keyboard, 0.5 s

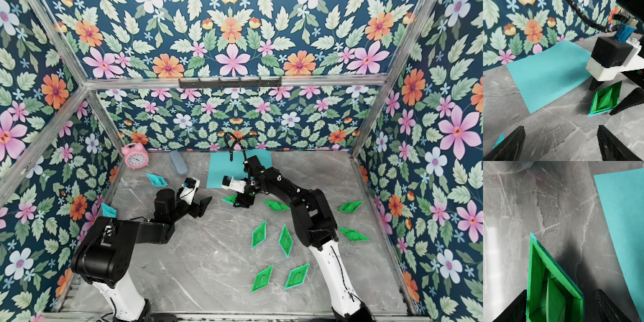R -45 881 544, -57 82 11, 21 1 98, 63. L -178 804 517, 56 35 75, 80 -1 -60, 74. Camera 910, -2 76 65, 100 3 0

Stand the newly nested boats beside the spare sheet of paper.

R> d3 r11 w1 x15 L> a69 f6 w2 q16
